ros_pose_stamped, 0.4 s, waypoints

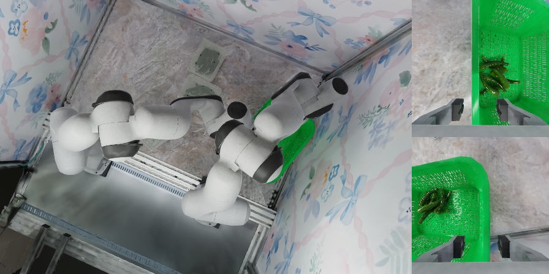R 523 -511 137, -22 6 -97, 94 -25 -23, 45. L 333 -307 135, -8 -28 -96, -25 -92 29, 45. Camera 172 -194 1425, 5 3 -100, 41 -91 -1
right_pose: {position: {x: 0.5233, y: -0.5114, z: 0.1368}, orientation: {x: -0.787, y: -0.606, z: 0.068, w: 0.092}}
right_gripper: {position: 0.0455}
left_pose: {position: {x: 0.3333, y: -0.3068, z: 0.1354}, orientation: {x: 0.981, y: -0.128, z: -0.020, w: 0.147}}
left_gripper: {position: 0.0454}

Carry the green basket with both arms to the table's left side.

right_pose: {position: {x: 0.5216, y: -0.5139, z: 0.0962}, orientation: {x: -0.787, y: -0.606, z: 0.068, w: 0.092}}
right_gripper: {position: 0.0453}
left_pose: {position: {x: 0.3325, y: -0.3106, z: 0.0949}, orientation: {x: 0.980, y: -0.128, z: -0.020, w: 0.149}}
left_gripper: {position: 0.0458}
